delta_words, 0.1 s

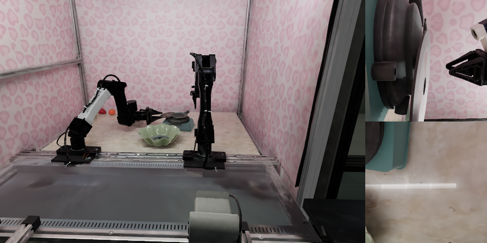R 92 376 1334, -4 100 -5, 100 4 -7, 27. L -134 449 1403, 100 -4 0, -4 -100 1, 23. Camera 536, 0 33 94, 100 0 0

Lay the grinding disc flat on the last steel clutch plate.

R right 1 up 13 near 1 tipaway 2 cw 1 close 1 L down 3 away 1 tipnear 1 open 1
